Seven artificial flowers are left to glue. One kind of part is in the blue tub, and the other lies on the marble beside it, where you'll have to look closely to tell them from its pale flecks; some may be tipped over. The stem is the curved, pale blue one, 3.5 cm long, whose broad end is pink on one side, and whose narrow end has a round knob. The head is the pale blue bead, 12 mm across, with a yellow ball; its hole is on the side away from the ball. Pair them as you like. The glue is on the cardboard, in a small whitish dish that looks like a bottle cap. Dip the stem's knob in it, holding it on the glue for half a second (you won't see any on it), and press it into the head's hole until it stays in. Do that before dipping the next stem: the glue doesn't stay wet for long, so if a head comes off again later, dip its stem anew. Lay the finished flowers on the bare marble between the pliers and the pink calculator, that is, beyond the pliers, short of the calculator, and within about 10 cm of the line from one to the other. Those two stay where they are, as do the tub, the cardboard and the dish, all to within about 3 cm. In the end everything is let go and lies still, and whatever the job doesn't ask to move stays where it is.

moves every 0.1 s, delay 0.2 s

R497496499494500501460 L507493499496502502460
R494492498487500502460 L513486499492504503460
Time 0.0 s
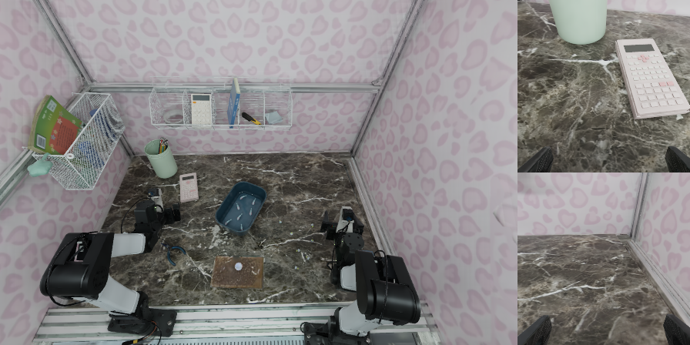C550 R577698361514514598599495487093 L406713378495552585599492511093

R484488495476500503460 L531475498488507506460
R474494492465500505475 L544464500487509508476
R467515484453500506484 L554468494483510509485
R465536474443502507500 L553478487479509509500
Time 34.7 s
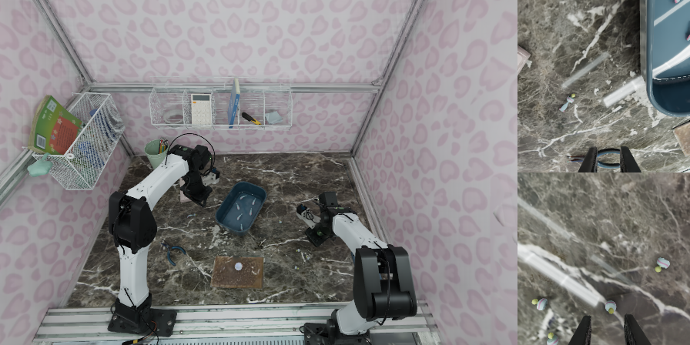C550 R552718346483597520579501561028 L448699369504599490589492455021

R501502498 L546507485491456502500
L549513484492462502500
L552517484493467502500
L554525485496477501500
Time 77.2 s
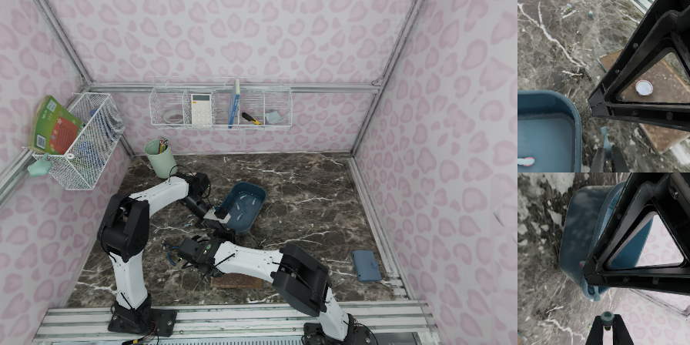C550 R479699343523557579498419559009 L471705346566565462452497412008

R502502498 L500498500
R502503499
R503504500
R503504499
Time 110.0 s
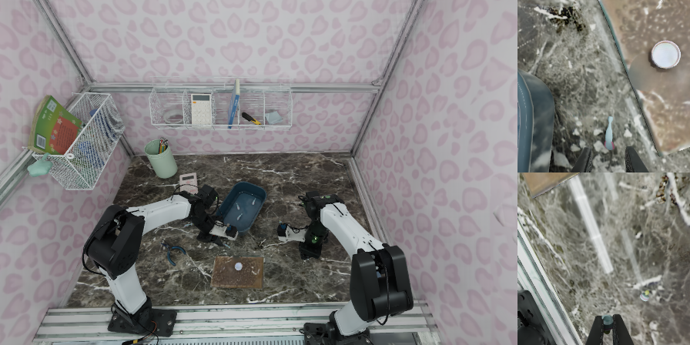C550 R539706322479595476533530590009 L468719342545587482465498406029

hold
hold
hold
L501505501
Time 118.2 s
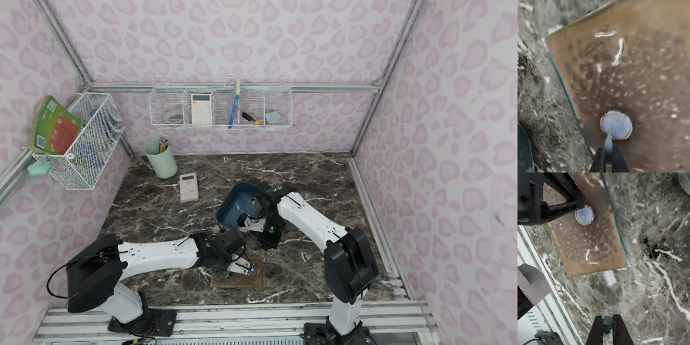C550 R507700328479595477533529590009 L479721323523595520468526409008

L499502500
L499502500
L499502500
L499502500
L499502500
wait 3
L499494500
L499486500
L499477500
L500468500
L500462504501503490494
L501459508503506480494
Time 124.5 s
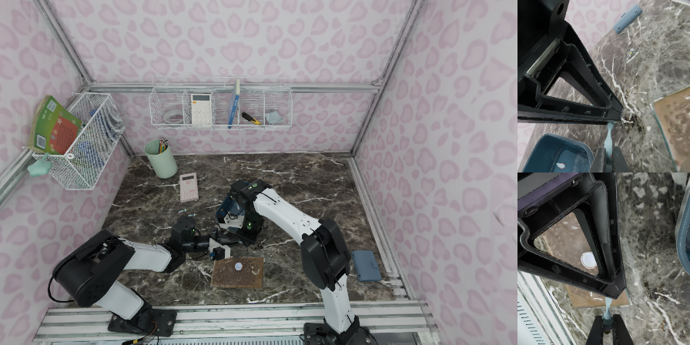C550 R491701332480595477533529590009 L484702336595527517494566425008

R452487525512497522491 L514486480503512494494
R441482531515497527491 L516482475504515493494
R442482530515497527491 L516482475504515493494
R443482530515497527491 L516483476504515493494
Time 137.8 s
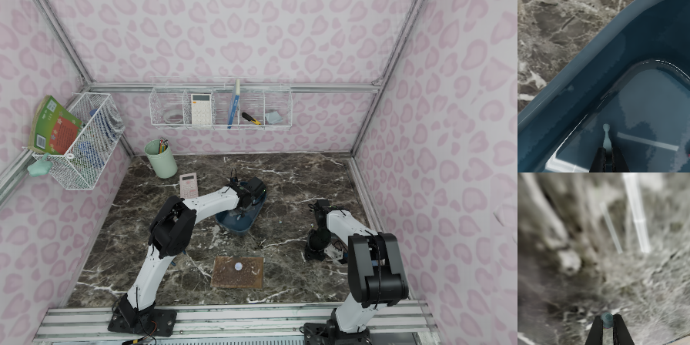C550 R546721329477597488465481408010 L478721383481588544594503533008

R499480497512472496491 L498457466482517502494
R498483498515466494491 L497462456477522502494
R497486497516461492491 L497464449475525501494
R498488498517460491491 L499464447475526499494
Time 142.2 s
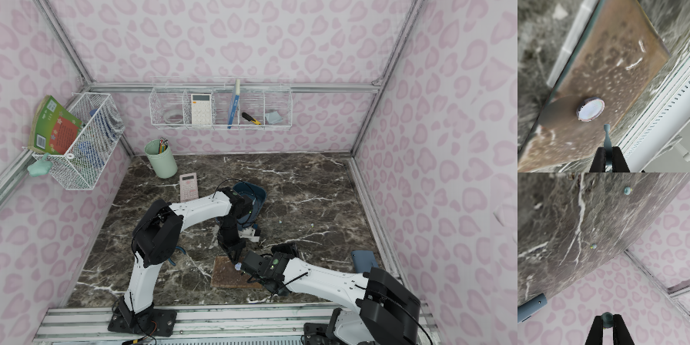C550 R532695330542552574461436567010 L479715321512581443555447435008

R499496501
R499497501
R499498500
hold
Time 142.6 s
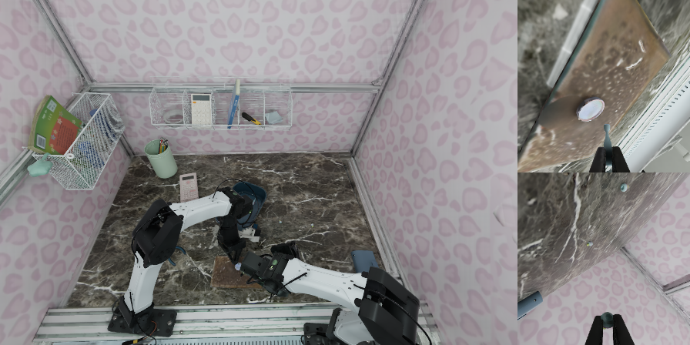C550 R532695330542550575459436565010 L479715321512581443555447435008

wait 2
L499505500
L498509501
L498512501
L497513500
L496514499
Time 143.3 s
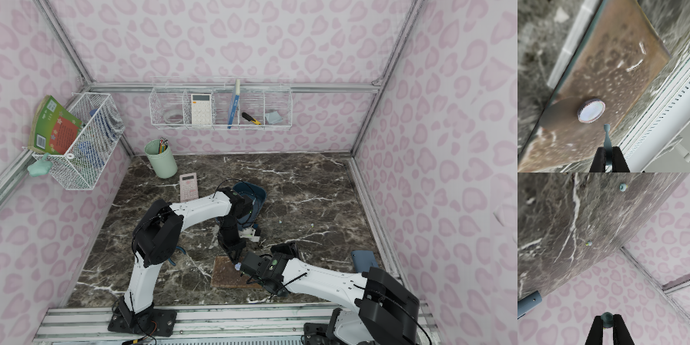C550 R532694330542550576459436565010 L480716321512581443554447435008

L496514499
L496512499
L496512499
L496511499
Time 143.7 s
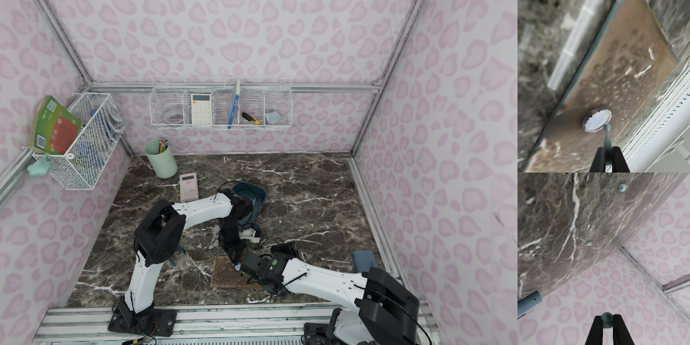C550 R532694330542550576459436565010 L480719321512581443554447435008

L496509499
L496507498
L496505498
L495505498
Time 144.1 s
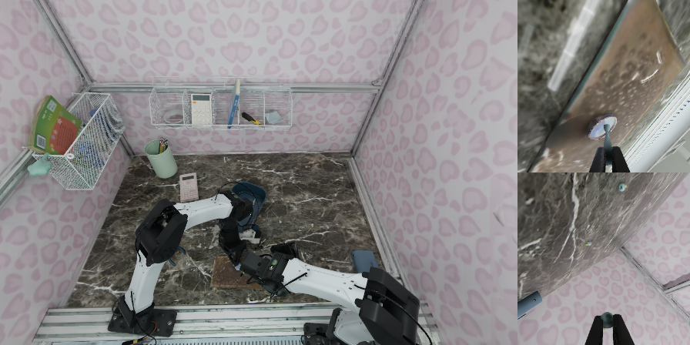C550 R532694330542550576460436565010 L480720321513582443554447435008

L495505498
L496504499
L497503499
L497503499
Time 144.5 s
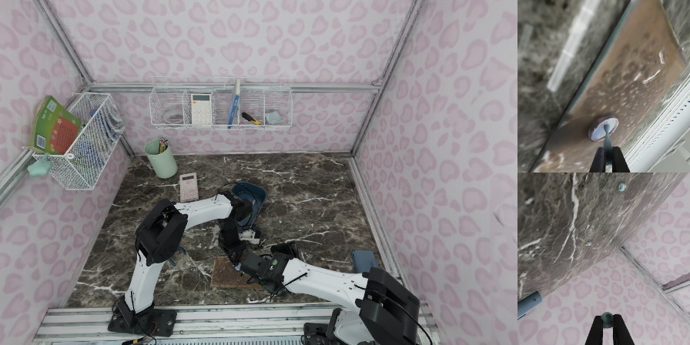C550 R532694330542550576460436565010 L480721321513581443554446436008

L497503499
L497502499
L497502499
L497502499
L497502499
L497502499
L497495499
L497487499
L497478499
L497469499
L496462504503502492493
L497458510505503480493
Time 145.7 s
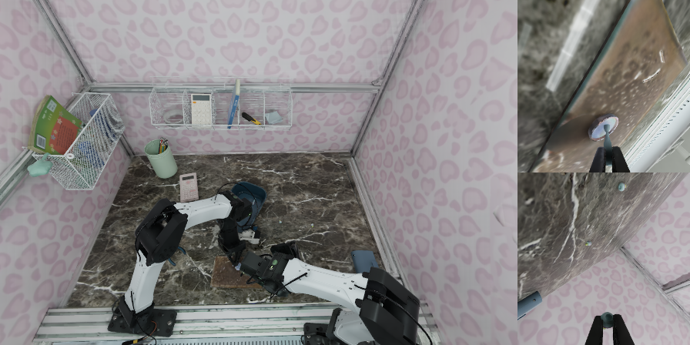C550 R532694330542550576460436565010 L479720321512581442555446436008

L495458519507505468493
L494461524508506461493
R492499504 L497467529510508456493
R484498508500499501491 L500470531512509454493
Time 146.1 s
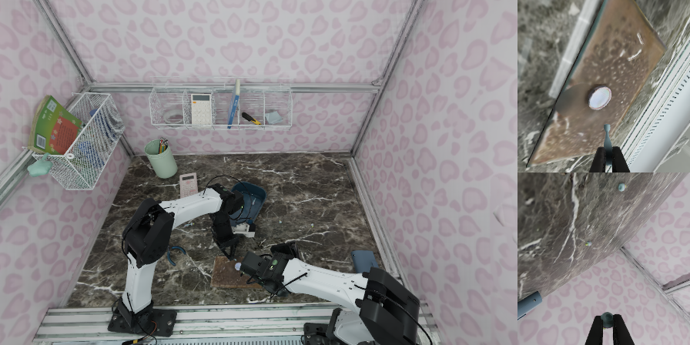C550 R532694330542550576460436565010 L474711326526580445543440433008

R472497513499498501491 L503469532515509452493
R466500516499498501491 L505468533517508451493
R461501518 L507466533519507450493
R460501518498498500491 L509466533521506450493
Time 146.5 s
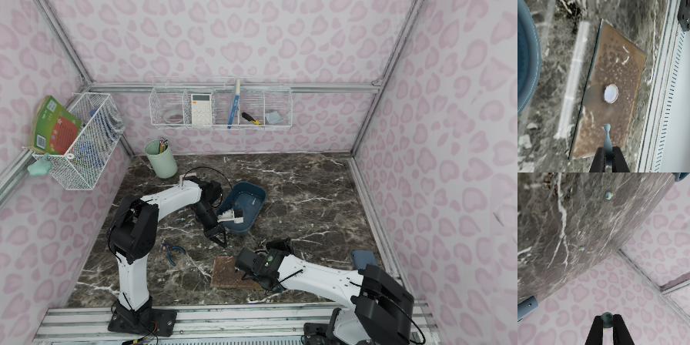C550 R525692333540551576462434564010 L470708336552569450516434426008

R460501518 L513467530522505451493
R462501517498498499491 L516470528521504451493
R463503516498498498491 L519475519517503461493
R463504515497498498491 L519478513513501469493
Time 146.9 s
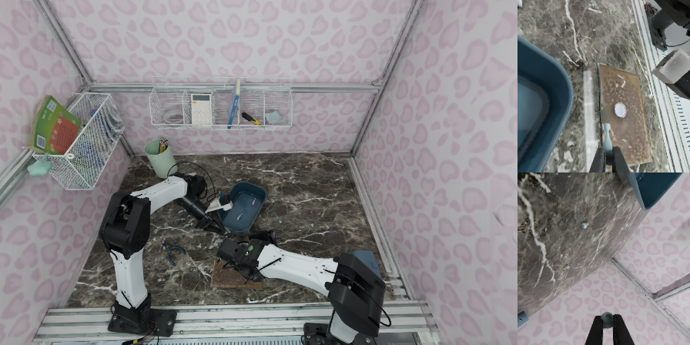C550 R511690340537552577463432563010 L471702346576550458487449415008

R462506514497498497491 L517479508510500478493
R462506514497498497491 L514481506507499483493
R463509513497498497491 L511483505505499487493
R463510512497498497491 L509484504504499489493
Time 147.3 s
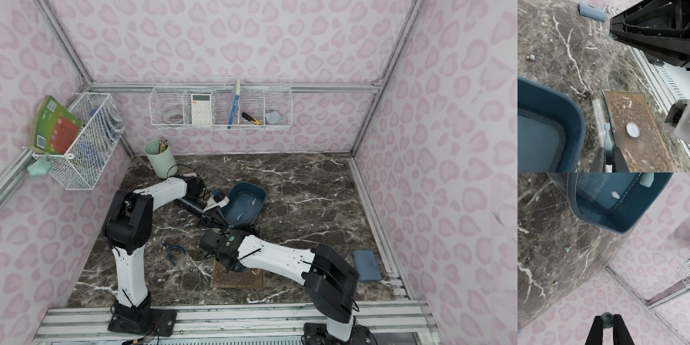C550 R497688345534553578464431563010 L474700348584537462477461411008

R472512508497499496491 L508484504503499491493
R481513504497499496491 L507485503502500492493
R494513501497500496491 L506485502502500493493
R499512500498500496491 L506486502501500494493
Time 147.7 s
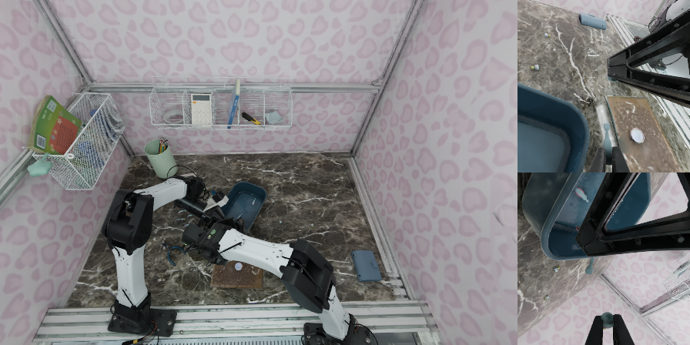C550 R486688349533554578463431563010 L475700349586535463476463410008

R501510500498500497491 L505487502500500495493
R500510501499500497491 L504489502500500496493
R500510501499500497491 L503492501
R500510501499500497491 L501497500
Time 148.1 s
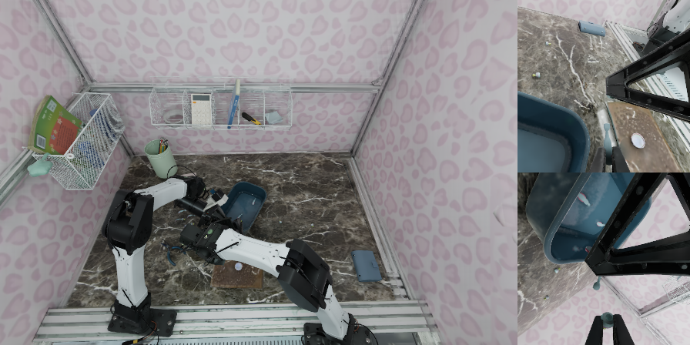C550 R486689348533554577462432563010 L476697350588531463474466410008

R500509501
R500507500
R500503500
hold
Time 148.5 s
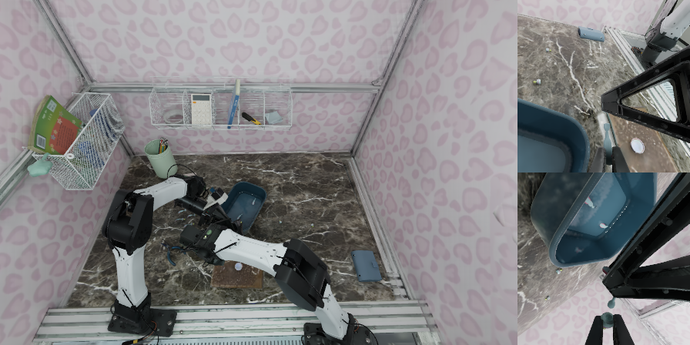C550 R485691349534554577461434564010 L476696349588529463474466410008

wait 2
R499500501
R496500501
R496500501
R497499501
R499498500
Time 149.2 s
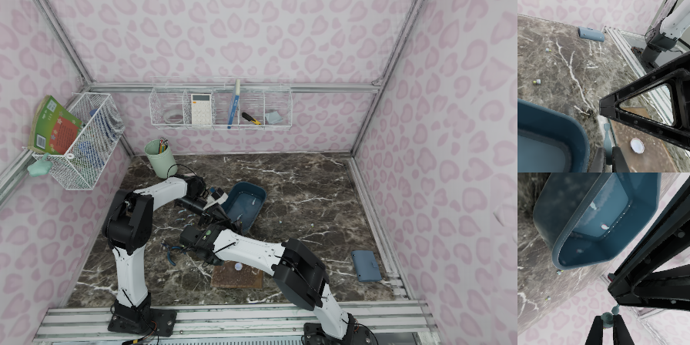C550 R485692349534554577460434564010 L476696349588530463474466410008

R499498500
R499498500
R499498500
R499498500
R499498500
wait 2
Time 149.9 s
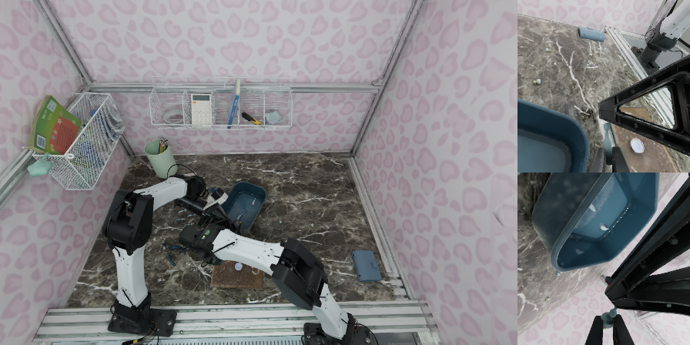C550 R484692349534554577461434564010 L476696349588530463474466410008

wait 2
R499500500
R498500499
R496500499
R495500500
R494501500 L501499500
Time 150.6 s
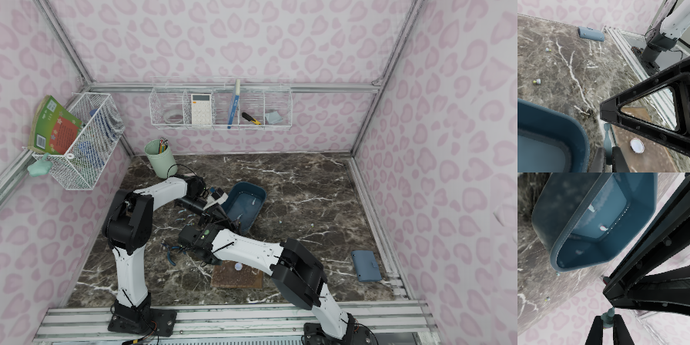C550 R484692349534554577461434564010 L476696349588530463474466410008

R494501499500500502491 L502499500
R490501499501499504491 L504496500501500498493
R486501499501499506491 L507494499
R475503498501497511491 L511488497501501494493
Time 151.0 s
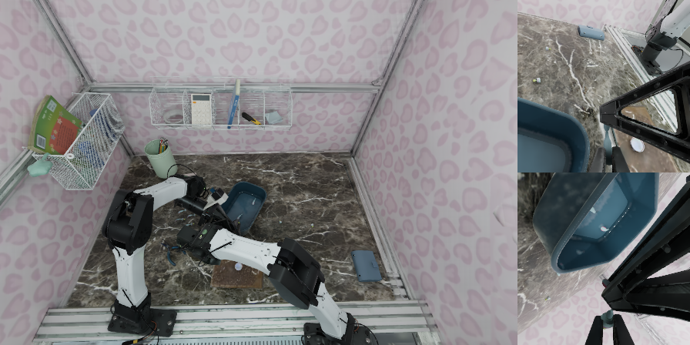C550 R483692349535554576460435564010 L476697349588530463474466410008

R466505496501496515491 L515483496500501492493
R455506495500495521491 L519478494501502489493
R447505493500493525491 L521473494501502486493
R447505494500493525491 L520473495501502486493
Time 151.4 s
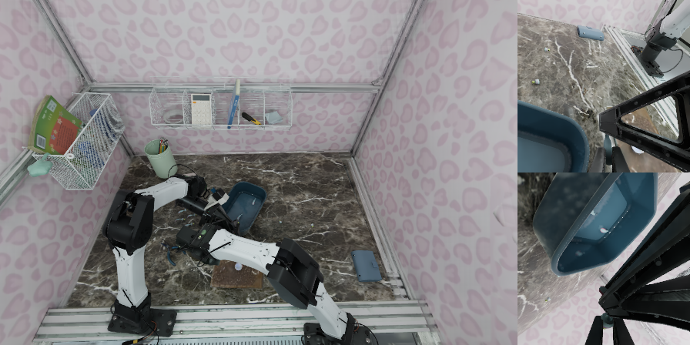C550 R483693349535554577460435564010 L477697349588530463474465410008

R448504494501494525491 L520474495501502486493
R462503496501495518491 L514480497501501490493
R475501498501497512491 L509487499501500494493
R488499499501498506491 L504493500501499497493
R501497500500500500491 L499500502501499500493
R500498499 L499499501
R498498499
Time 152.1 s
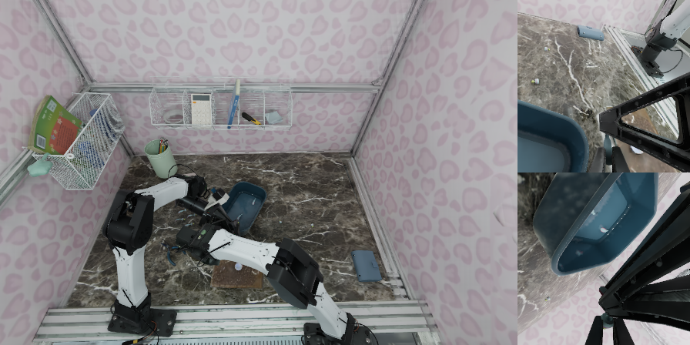C550 R483692349536553577460435564010 L477697349588530463474465410008

R497498500
R497498500
R497498500
R497498500
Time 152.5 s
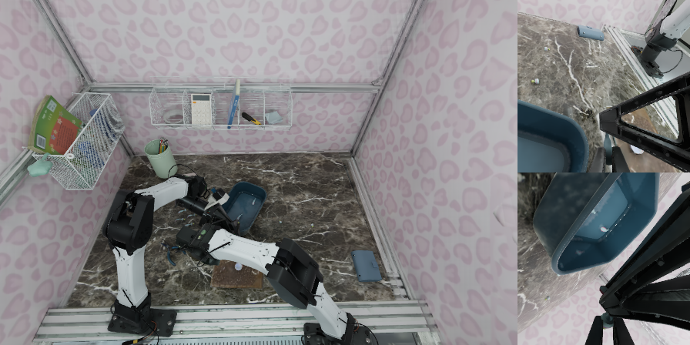C550 R483692349536553577460435564010 L477697349588530463474465410008

R497498500
R497498500
R498498500
R498499500
R498499500
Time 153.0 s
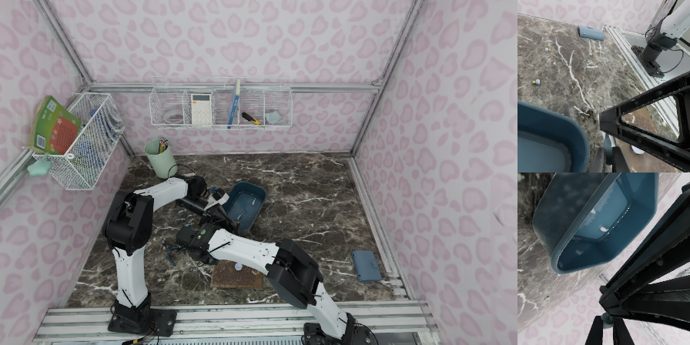C550 R483692349536553577460435564010 L477696349588530463474466410008

R498499499
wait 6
R499499499500500502491
R498499499500499503491 L499499500
R494500499500499504491 L502497500500500498493
R489501498500499506491 L505495499
R481502498500498510491 L509490498500501495493
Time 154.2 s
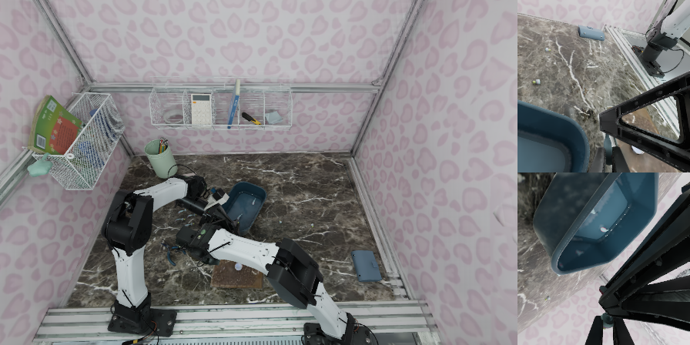C550 R483692349536554576460435564010 L477696349588530463474466410008

R472503497501497514491 L512486497501501492493
R463504496501495517491 L515481496501502490493
R454505495501494521491 L519477495501503487493
R445505494501493525491 L522472493500503485493
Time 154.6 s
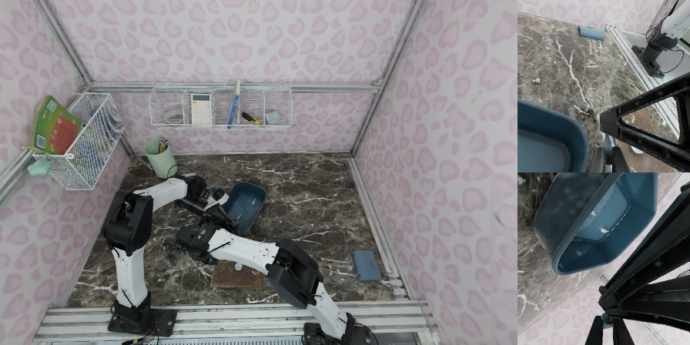C550 R483692349535554576460435565010 L477697349588530463475465410008

R436505492501492529491 L525468492501504483493
R437505493501492529491 L525468493501503483493
R438505493501492529491 L524468492500503483493
R449504494501494524491 L520473494500503486493
R460504496501495519491 L516479496501502489493
R471502497501496514491 L512484497501502492493
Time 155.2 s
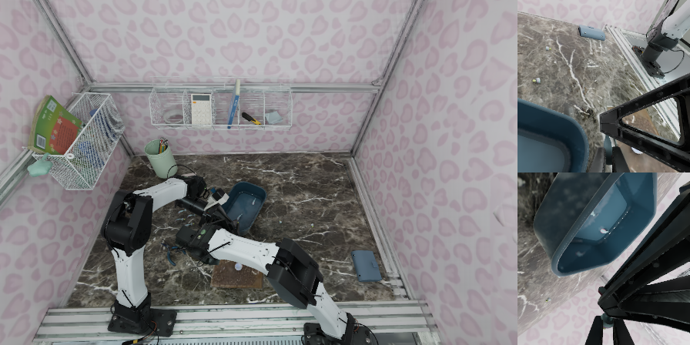C550 R482692349535554576461435565010 L477697349588531464475465410008

R482501498501498509491 L508489499501501494493
R492499499501499504491 L504494500500501497493
R502497500501500499491 L499500501501500500493
R502497500
hold
R500498499
hold
R501498499
R501498500
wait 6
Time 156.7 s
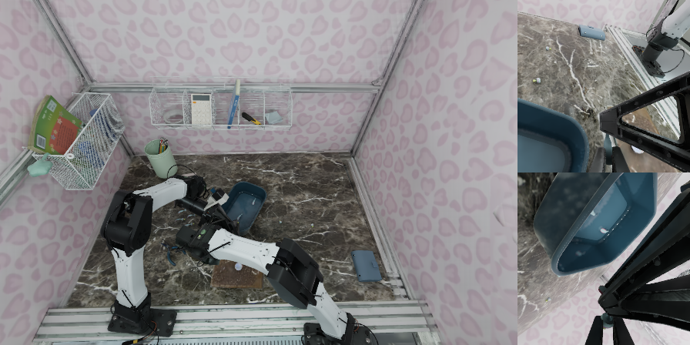C550 R483692349535554576461435565010 L477696349588531464475466410008

hold
hold
R500500500500500500514
R500500500500500500514
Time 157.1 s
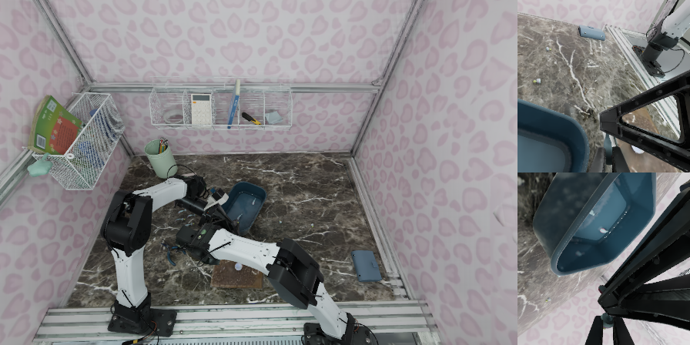C550 R483692349535554576461434564010 L477696349588531464475466409008

R500500500500500500511
R505502501
R509504503499502496500
R509504503499502496500
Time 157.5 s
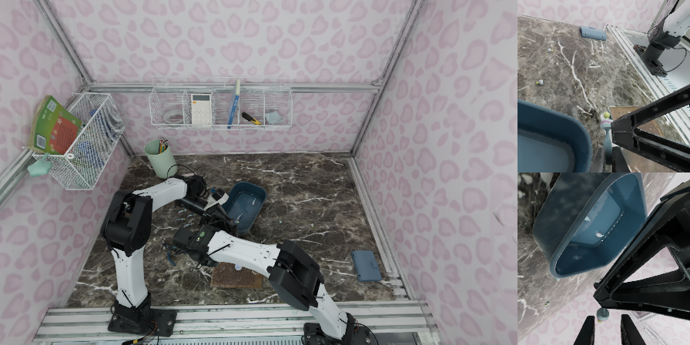C550 R480691348532554578462432563023 L477696350588531464474468409008

R508504502499501496500
R508503501499501497500 L499499499
R511502501 L496499500
R515500500 L494500501
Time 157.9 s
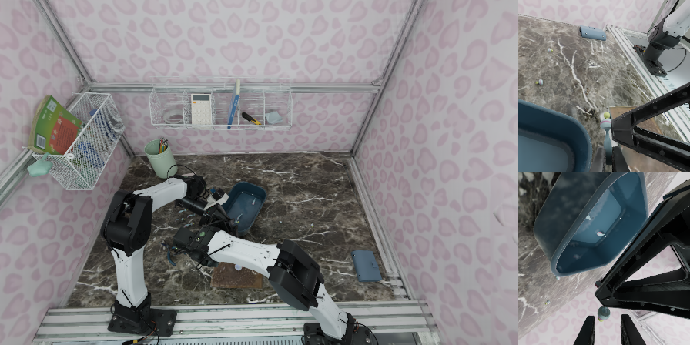C550 R481691348533554578461433563023 L477696350588531464474467409008

R522498500499504507500 L481504504501498504493
R528497501499508516500 L467508507503496508493
R539502504497514524500 L448516512505492514493
R543507506496518531500 L436521511508491517493
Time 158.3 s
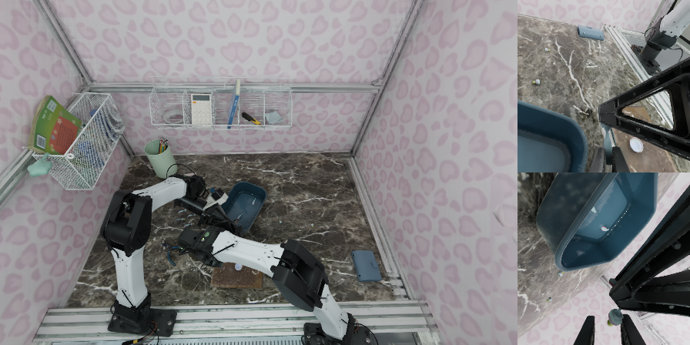C550 R487691348534556576464433565023 L474696350588532465476467409008

R542511508496520535500 L433524505509491519493
R540513509497521537500 L433527501509492520493
R537514510497522538500 L434531501510492521493
R535515511497523537500 L434534504511492521493
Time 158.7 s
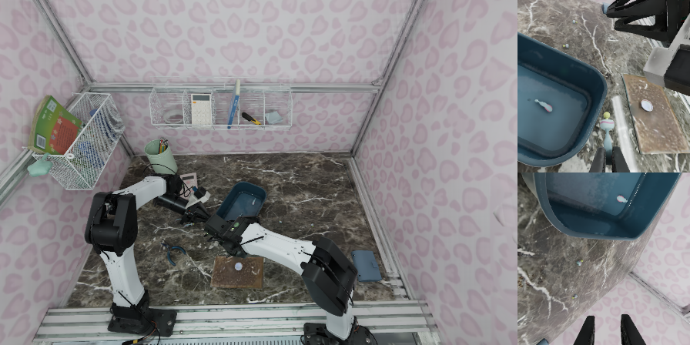C550 R504693349534566567491431572023 L456700355586545478492470405008

R534516512496524536500 L435537506512491520493
R533516512495524536500 L435538507513491520493
R533517512495525534500 L437542507514490520493
R533516512495526533500 L439543509515489521493
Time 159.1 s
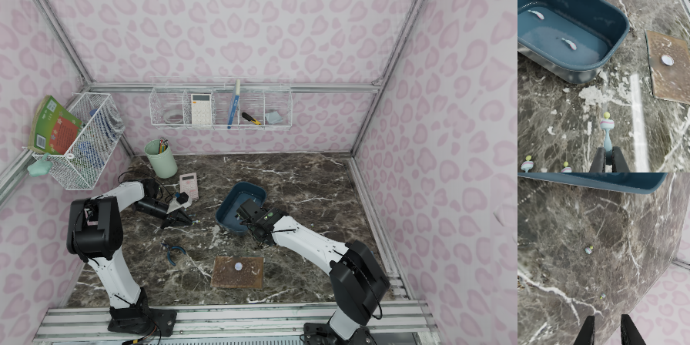C550 R522697352528579555531438572023 L435709356579561493508477403008

R531515512494527532500 L454539508514490518493
R531515512493527531500 L468534509513492516493
R515511508496518523500 L482521509509495511493
R499506505498509516500 L488512509507497508493
